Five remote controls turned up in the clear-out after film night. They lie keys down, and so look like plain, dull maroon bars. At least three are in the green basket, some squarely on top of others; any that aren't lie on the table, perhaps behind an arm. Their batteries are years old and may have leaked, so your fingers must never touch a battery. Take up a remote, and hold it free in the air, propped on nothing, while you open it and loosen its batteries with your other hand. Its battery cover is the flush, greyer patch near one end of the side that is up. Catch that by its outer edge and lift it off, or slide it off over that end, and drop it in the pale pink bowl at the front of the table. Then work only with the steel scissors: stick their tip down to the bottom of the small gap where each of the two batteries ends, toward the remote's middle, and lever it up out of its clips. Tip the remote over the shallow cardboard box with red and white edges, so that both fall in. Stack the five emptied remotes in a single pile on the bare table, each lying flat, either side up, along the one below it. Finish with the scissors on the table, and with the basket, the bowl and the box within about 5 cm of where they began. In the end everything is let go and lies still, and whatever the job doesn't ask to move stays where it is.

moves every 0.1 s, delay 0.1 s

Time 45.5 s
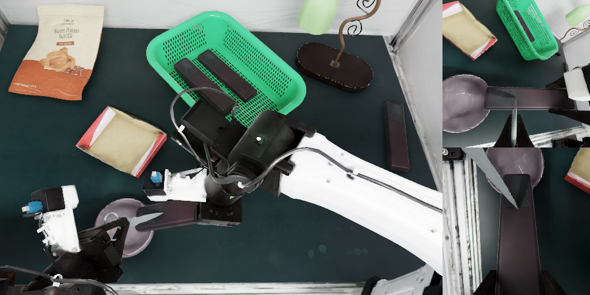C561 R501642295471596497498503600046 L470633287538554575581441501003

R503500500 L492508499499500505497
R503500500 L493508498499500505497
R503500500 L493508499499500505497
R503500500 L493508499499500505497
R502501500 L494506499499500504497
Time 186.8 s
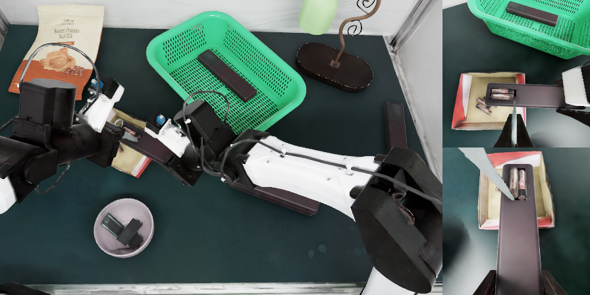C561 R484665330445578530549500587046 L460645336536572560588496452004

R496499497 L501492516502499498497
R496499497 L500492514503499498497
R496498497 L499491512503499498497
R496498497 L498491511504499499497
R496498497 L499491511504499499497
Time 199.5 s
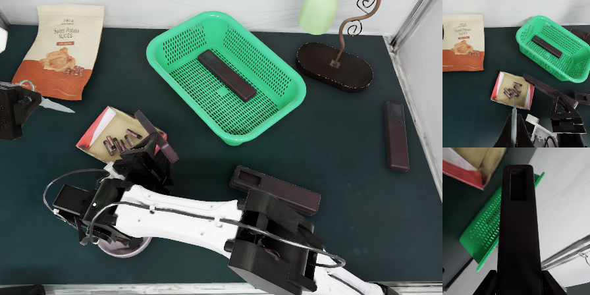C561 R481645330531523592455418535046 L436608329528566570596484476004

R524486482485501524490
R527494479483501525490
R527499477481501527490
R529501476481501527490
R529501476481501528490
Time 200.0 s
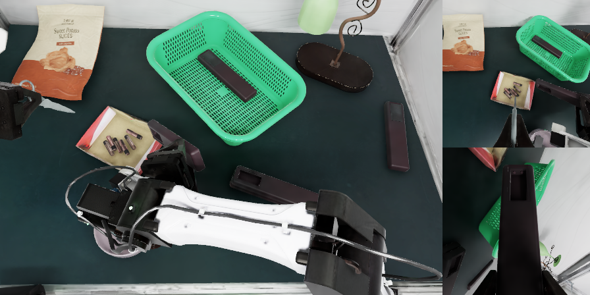C561 R494640322524544587473417549046 L436608329528566570596484476004

R528502477481501529490
R527503479480501529490
R527505483480502529490
R526507485480502529490
R525509487480501528490
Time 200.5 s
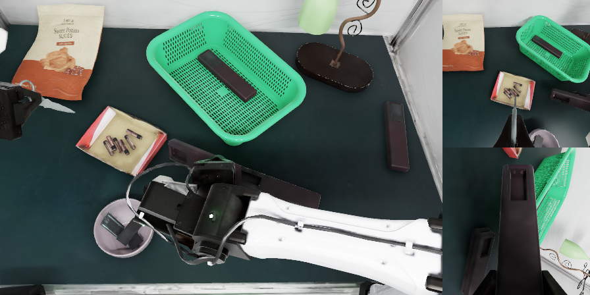C561 R510642313511565575494425566046 L436608329528566570596484476004

R523510487480500528490
R522510490480499528490
R520510491481498528490
R518511493481496528490
R515512494482495528490
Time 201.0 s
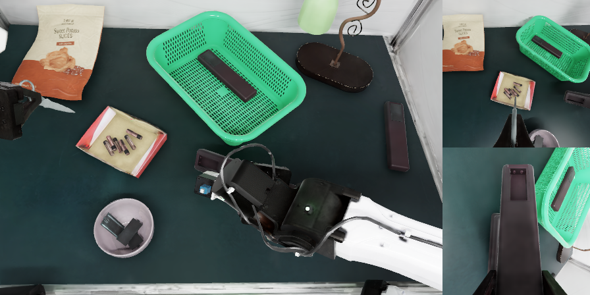C561 R528647310495580559518442580046 L436608329528566570596484476004

R512511495483494527490
R509509496484493527490
R505507497486491526490
R503505498488491526490
R501503498489490526490
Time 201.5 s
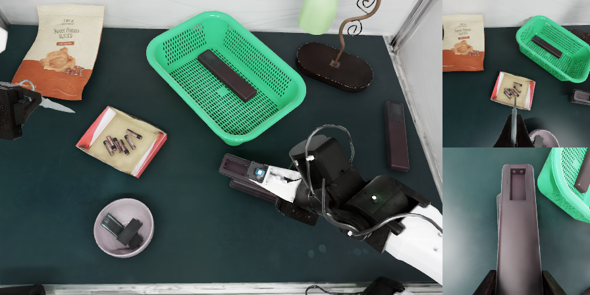C561 R542654310480587545534463587046 L436608329528566570596484476004

R500501498490489526490
R498499499490489527490
R497499498489489529490
R498502497490489527490
R498503495492490524490
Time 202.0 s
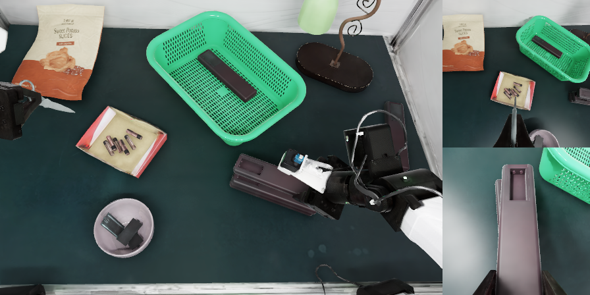C561 R552660312459586531542488590046 L436608329528566570596484476004

R496501494495490521490
R492501493497490517490
R489501494499491514490
R488501494500493512490
R489500497501495511490
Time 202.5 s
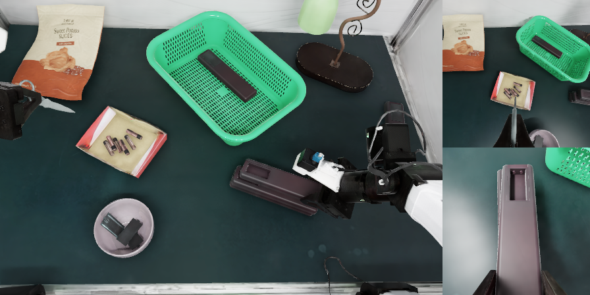C561 R556665311449583522539499592046 L436608329528566570596484476004

R490499500502496511490
R491500501502496510490
R492501500501497509490
R493501499501497508490
R493499498500498507490
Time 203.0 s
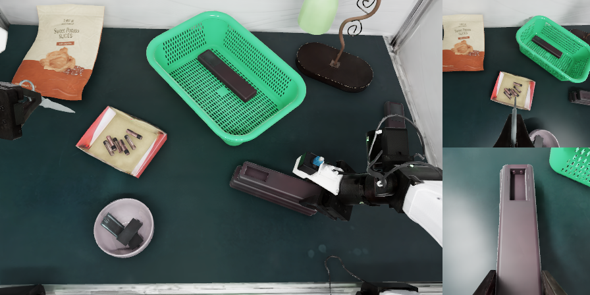C561 R556667312445581522537499593046 L436608329528566570596484476004

R493499498500498507490
R493498497499498506490
R494498497499498506490
R494498497499498506490
R494498497499498506490
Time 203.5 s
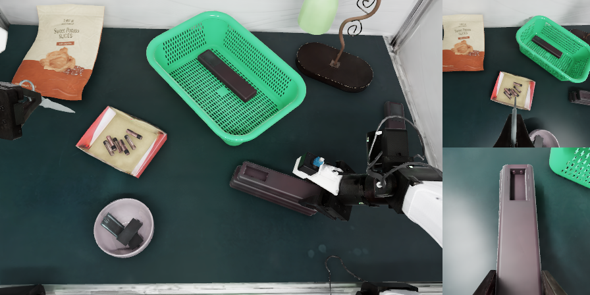C561 R556668312445580523536499593046 L436608329528566570596484476004

R494497497499498506490
R494497497499499505490
R495496498500499504490
R496496500500499504490
R497496501
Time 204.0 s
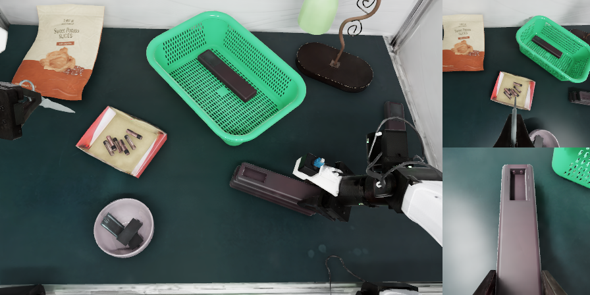C561 R555668311442578521535500594046 L436608329528566570596484476004

R498497501
R499497501
R500498501
R500498501
hold
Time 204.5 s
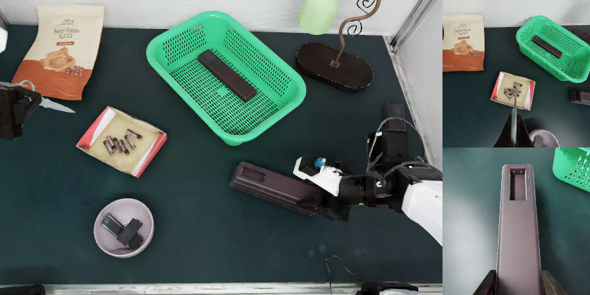C561 R554667311440577521534501594046 L436608329528566570596484476004

R500499501
R501499502
R500499502
R500498502
R500499502
R500499502
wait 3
R501502501501501500490
R501504501502501501490
R500507500
R500510499
R500512497
R500513496
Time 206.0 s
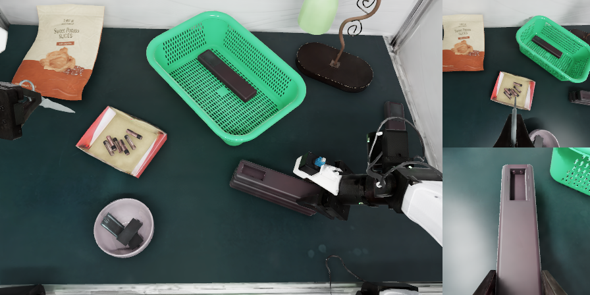C561 R554668312440577523534499594046 L436608329528566570596484476004

R500513496
R500512496
R500512497
R500512496
R500513496
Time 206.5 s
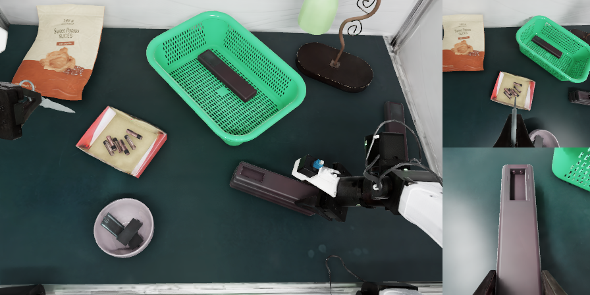C561 R554670312439576523534499594046 L436608329528566570596484476004

R501515495
R502516494
R502518494
R500500500500500500490
R500500500
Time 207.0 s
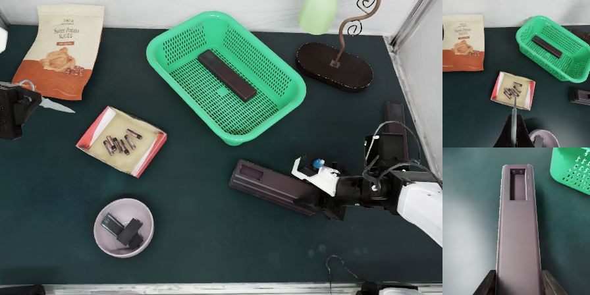C561 R553670313437574524534499594046 L436608329528566570596484476004

hold
hold
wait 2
R501501500500500499518
R501501500500500500518
R501501500500500500516
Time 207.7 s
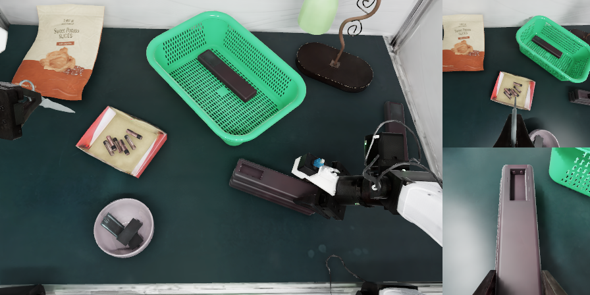C561 R553670314437574524535499594055 L436608329528566570596484476004

hold
R500485499
R500469499
R496451510
R492444518
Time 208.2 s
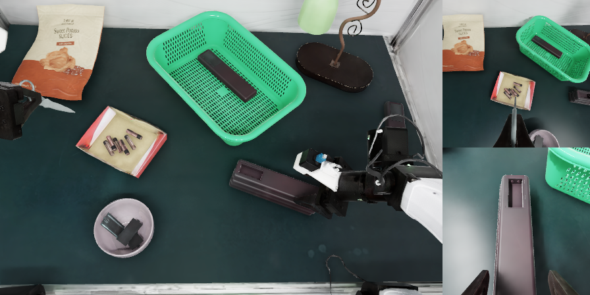C561 R553664315438574525534497594063 L436608329528566570596484476004

R488459524496504499500
R485478524492507498500
R486494526489511496500
R492500520490511497500
R493498526494512497500
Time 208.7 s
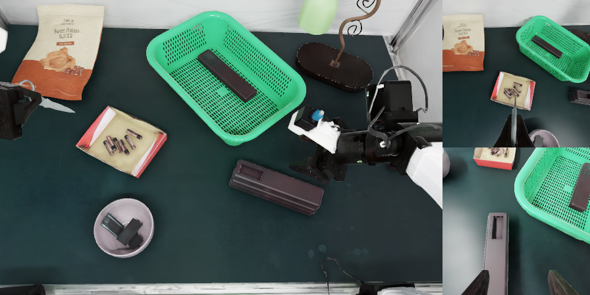C561 R547648327439575527536496593063 L436608329528566570596484476004

R492496532496512498500
R488494541497511498500
R491495535499509498500
R491496536500510498500
R490497537500510499500
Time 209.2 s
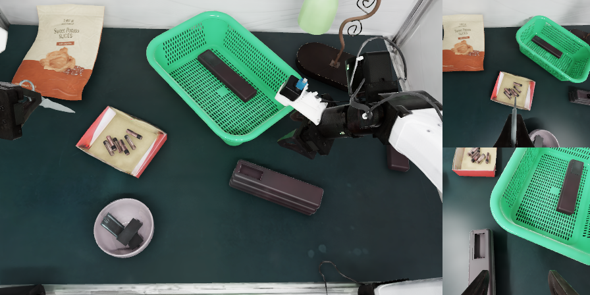C561 R543646338443577528544500590063 L436608329528566570596484476004

R486497545500511499500
R490499536501509499500
R490500537501510500500
R489501539501510500500
R485502547502511500500
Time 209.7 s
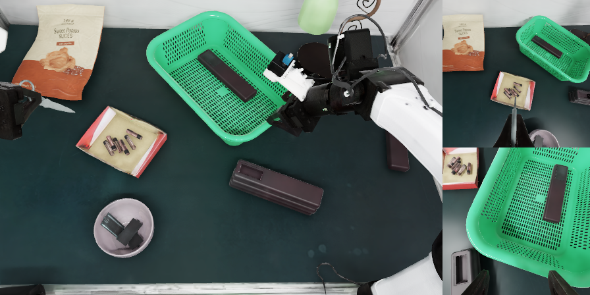C561 R539645350446578532552500586063 L436608329528566570596484476004

R488503537502509500500
R489505536502510501500
R489505540503511502500
R486506548503511502500
R488506539503509502500
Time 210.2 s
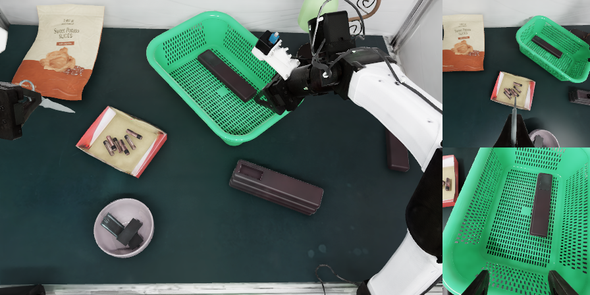C561 R534647363449578537559500581063 L436608329528566570596484476004

R488506538503510502500
R488505537503510502500
R487505540504510502500
R489506536503509502500
R493506526503507502500
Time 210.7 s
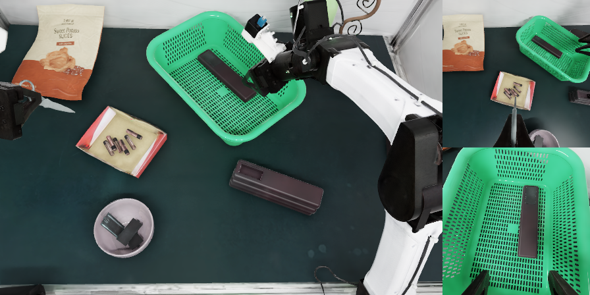C561 R528650378451576543567500574063 L436608329528566570596484476004

R494504523503506502500
R494502521503506502500
R494502521503505502500
R494503519503505502500
R495503517503504501500
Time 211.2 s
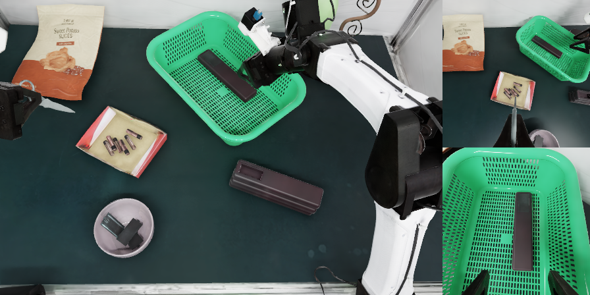C561 R526651384452575546570501571063 L436608329528566570596484476004

R495503516503504501500
R494503517503504501500
R494503516503504501500
R496503514502504501500
R497502510502503501500
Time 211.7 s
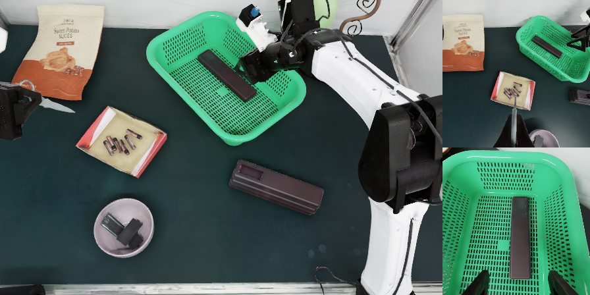C561 R525652388453574547572502569063 L436608329528566570596484476004

R498502509502503501500
R499502508502503500500
R499502508502502500500
R499502508502502500500
R498501506
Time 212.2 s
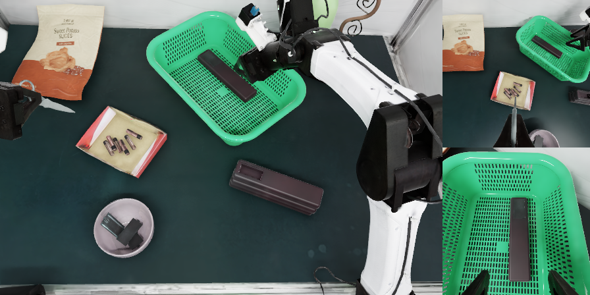C561 R525652389453574548573502569063 L436608329528566570596484476004

R499501504
R499499503
hold
hold
hold
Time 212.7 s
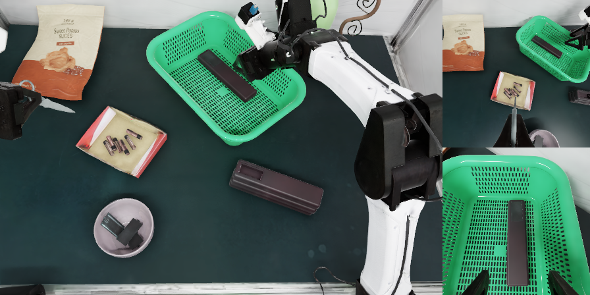C561 R525652390454573550574501568063 L436608329528566570596484476004

hold
R498513502
R495526505
R494539506
R494547504
R495547502
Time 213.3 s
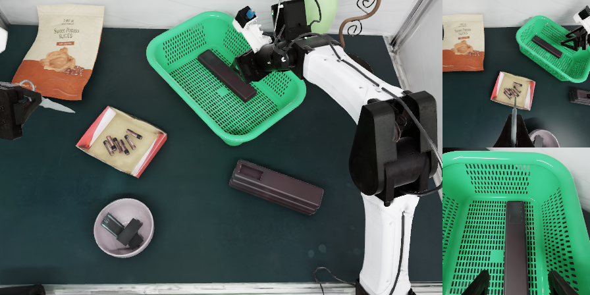C561 R523659393453573551574500568063 L436608329528566570596484476004

R497533501
R498525500
R499521499
R500522497
R501525496
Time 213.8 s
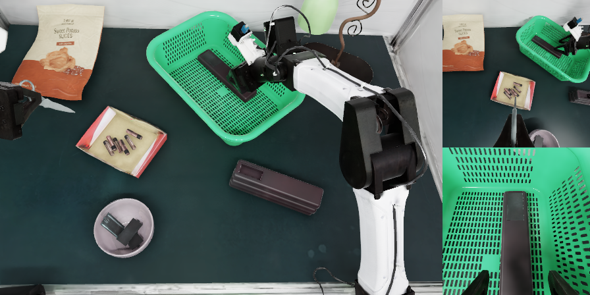C561 R522669394453572551574500568063 L436608329528566570596484476004

R501524494
R501521495
R501519495
R501518495
R501520493
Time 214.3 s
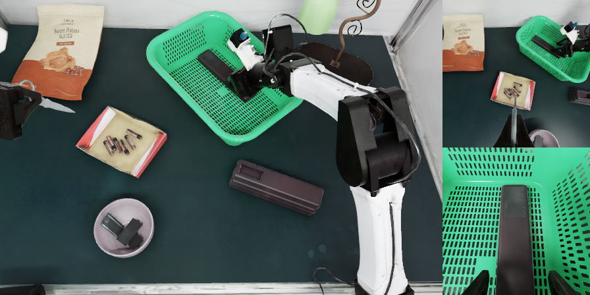C561 R522674395453572551574500568063 L436608329528566570596484476004

R501519493
R501516493
R501513493
R502511493
R502511493
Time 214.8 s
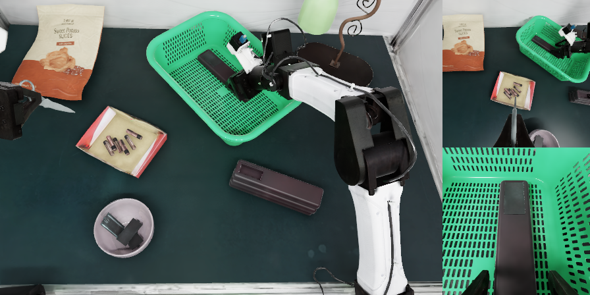C561 R522676395453572551574500568063 L436608329528566570596484476004

R502511492
R502509493
R501505496
hold
hold
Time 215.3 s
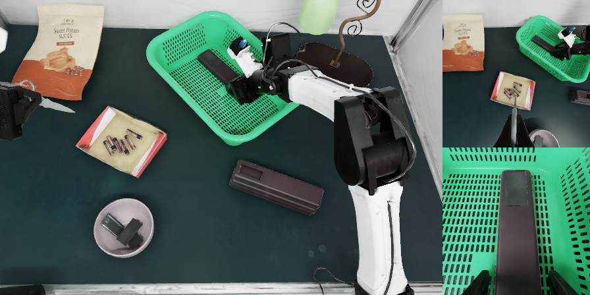C561 R522679393454573550574501568063 L436608329528566570596484476004

hold
R500502499500500500460
R501504500500500500460
R500503500500500500460
R500503500500500500460
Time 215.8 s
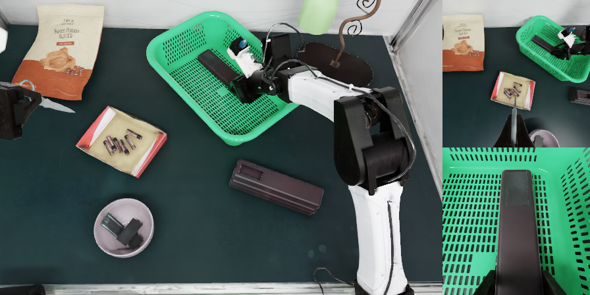C561 R522679393454573550574501568046 L436608329528566570596484476004

R501503500500500500460
R501503500
R500488500501500501490
R500473500503500503490
R500466500503500503490
R500452500504500504490
R499437501506500505490
R499424503508499507490
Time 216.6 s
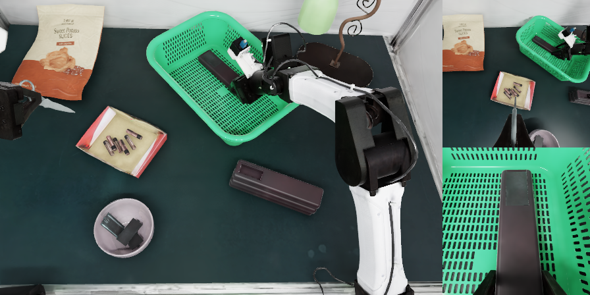C561 R522678392454574549574502567046 L436608329528566570596484476004

R498427505509499507490
R497425503510499507490
R496425500510499507490
R496421497510499508490
R496428498510499507490
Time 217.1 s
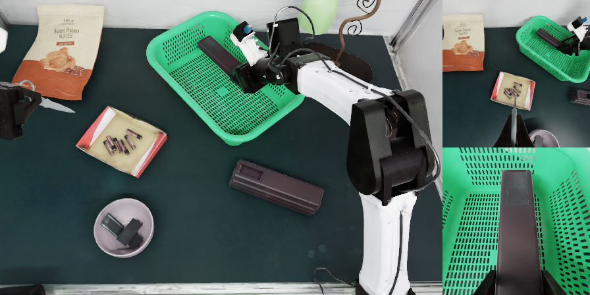C561 R522664391452571552574501567046 L436608329528566570596484476004

R495432489508496505490
R493438479505493502490
R492445474504491500490
R489448465503488498490 L509502496496499498496
R488451459503486496490 L518504492493497497496
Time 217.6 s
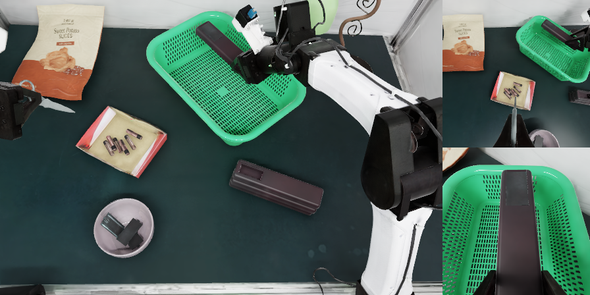C561 R521650386449569552572501569046 L436608329528566570596484476004

R489456453502485495490 L525507488490495496496
R492464463502488496490 L515505490492494497496
R493468462501488496490 L511504490492492497496
R493471460501488496490 L512503489493490498496
R493470453500486495490 L520504487492491497496
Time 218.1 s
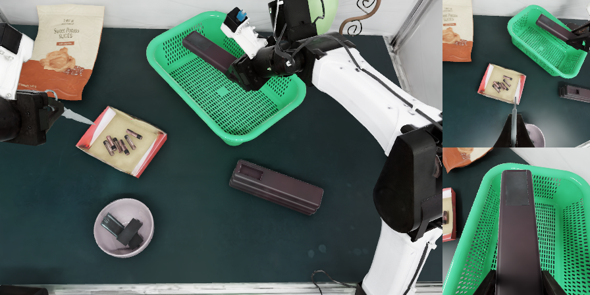C561 R517642373448574543563498578046 L445611325530571564595478479004

R493469461501488496490 L514502489494492498496
R493467461502488496490 L509502490495490498496
R494470458502488496490 L510502489495489499496
R494471452501487495490 L515503486495489499496
R496472460502489496490 L510502488496490499496
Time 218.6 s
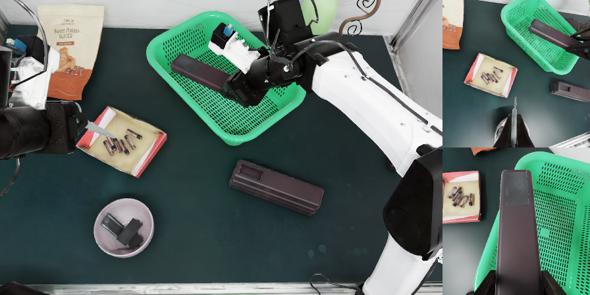C561 R514639360449579534553498585046 L453613322530574560595474485004

R497475460501490496490 L505503488497489499496
R498479459501490495490 L504504486498488499496
R497481452500489493490 L508506481498489499496
R498481460501490495490 L505507485498490499496
R498481460501490495490 L500508485498489499496
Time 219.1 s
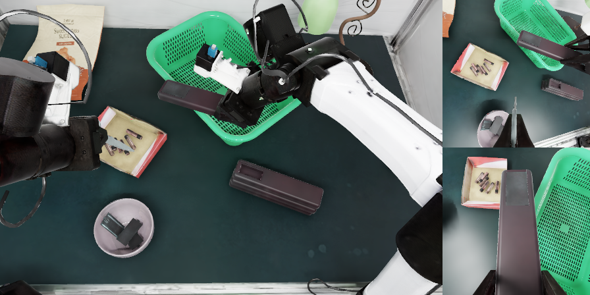C561 R509636343452584524540497592046 L463614314529575559595470490004

R500484459500490495490 L499509484499489499496
R499486453499489494490 L501509479500489499496
R499485461500490495490 L499507484501491499496
R499486460500490495490 L496507486502490499496
R500488459500490495490 L494508485502489498496
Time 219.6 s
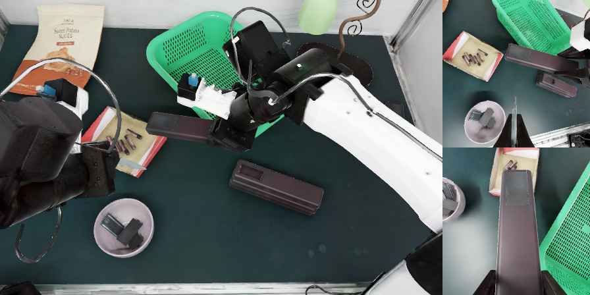C561 R506635330456588515529498596046 L467615307530574560594467495004

R500490454500489494490 L496507481503490497496
R501488461500490496490 L495504487503491498496
R501489461500490496490 L492504489503490498496
R502490461499490495490 L492506489504490497496
R501493455498489493490 L492508484504491496496
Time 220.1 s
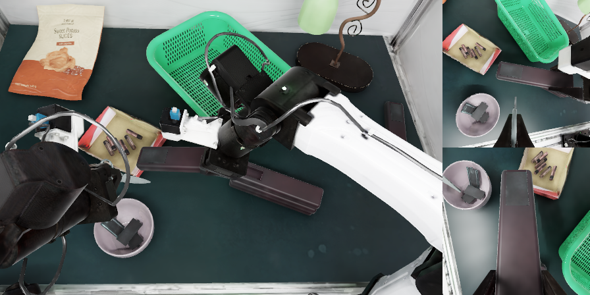C561 R503636315462592507515499599046 L469617300531571564592461499004

R501491462499491495490 L491506490504492497496
R503493463498491495490 L491504491505491494496
R504494464498491495490 L492505490507491492496
R505494467498492495490 L494505489507493492496
R505501471499494497490 L495504491506492493496
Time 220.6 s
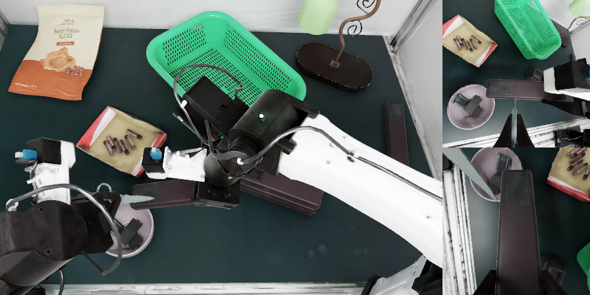C561 R500638302469595500503501600046 L469619293535565567588453499004

R506506480 L495502494505491494496
R507508487 L496504494505492496496
R502500493502501503490 L493504497504492498496
R499490497503501505490 L491506501504492500496
R498485499503501506490 L492508503503493502496
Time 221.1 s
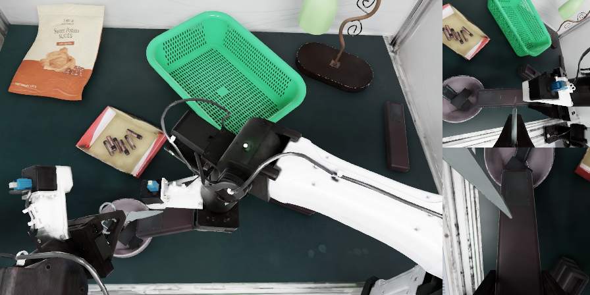C561 R501646293476597495498504600046 L471620286542559569582443499004

R499483500502501505490 L493511503503494503496
R501485499502500504490 L494510503503495504496
R501485499501500504490 L496510502504496504496
R501485499501500504490 L497509502504496504496
R501487499501500503490 L497510502504497504496
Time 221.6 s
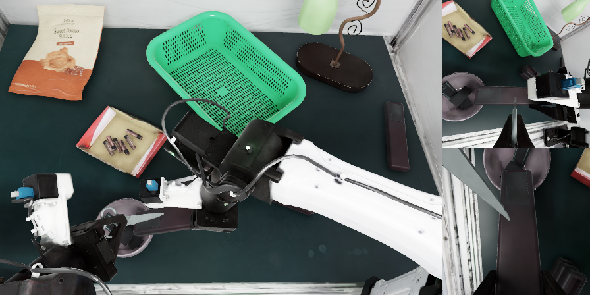C561 R501645294474597497498503600046 L471623286540559570582442501004

R501490499 L496506504504496503496
R501495499 L496503505504497503496
R500497499 L496501505504497503496
R499497499 L495501505503497503496
R499497500 L495501505503497504496
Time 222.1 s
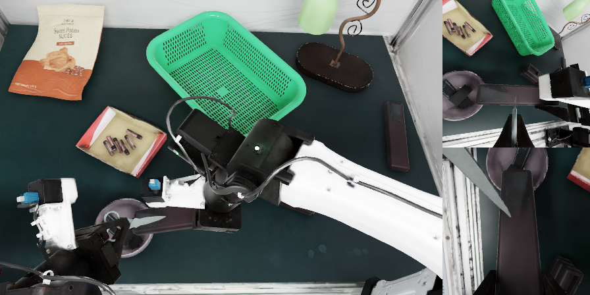C561 R501642293472596498498502600046 L472625285540559570582442502004

L495501505503497504496
L495501504503498504496
L495501503502498503496
L495501502
L497501501
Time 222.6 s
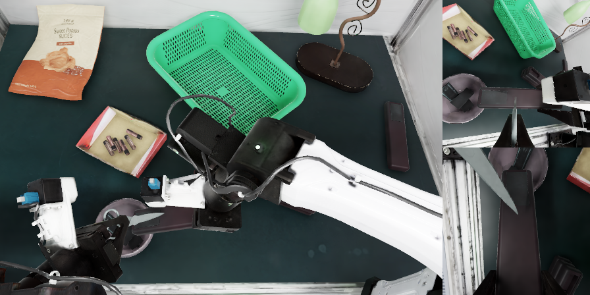C561 R501642293472596498498502600046 L471625286537558573583444502004

L498501500
hold
hold
hold
hold
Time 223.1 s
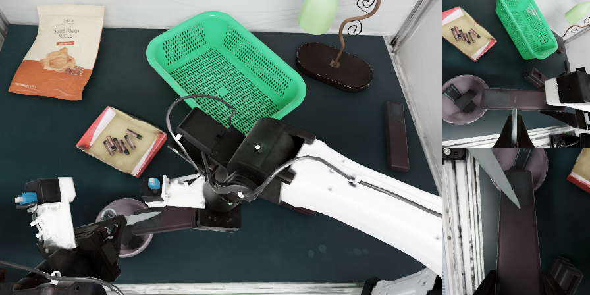C561 R501642293472596498498502600046 L470626286536558573584446502004

hold
L504503498
L507506496500500501497
L506505497
L505507498
L503507500
L504508500
L505505500
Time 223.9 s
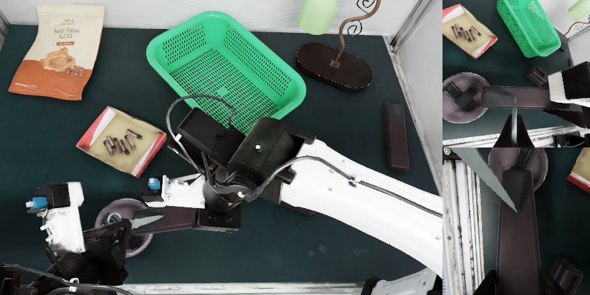C561 R501642293472596498498502600046 L472628285534559573585448502004

L506505500
L507505500
L506506499
L505505499
R497500501 L504505498
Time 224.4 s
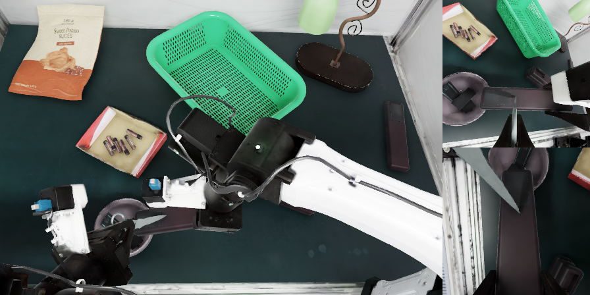C561 R502642293473596497498502600046 L473630286534558574585447503004

R497500501 L504504498
R497500500 L504504498
R497500501 L504504498
R497500501 L504504498
R497500501 L504504497
R497500500 L504503497
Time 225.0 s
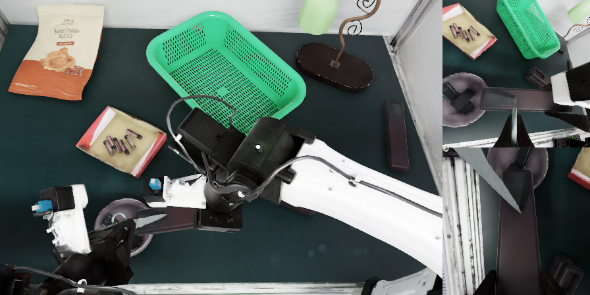C561 R502642293473596498498502600046 L473630286534557575584446503004

R497500500 L503503497
R497500500 L503503497
R496499501 L502503497
R496499501 L502502497
R496499500 L502502498
R496499500 L502501498
R496499500 L501501498
R497499500 L501501498
R497499500 L501501498
R497499500 L501501498
R497499500 L501501498
R497499501 L501501498
R497499501 L501501499
R497499501
R497499501
R497499501 L498502499
R497498501 L495503498
R497498501 L493504498
R497498501 L491505498
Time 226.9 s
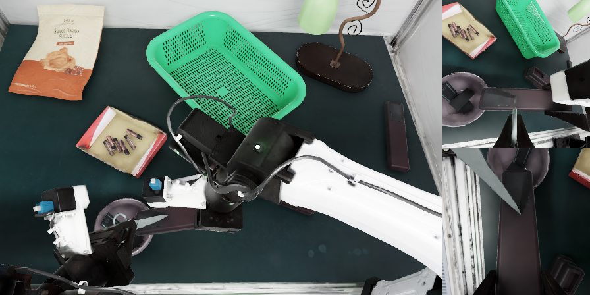C561 R502642293473596497498503600046 L473630286535557574584446502004

R498499502 L490506499
R498499502 L489507499
R499499502 L488508499500500503496
R500499502 L488509499500501504496
R501499502 L487510500500501505497
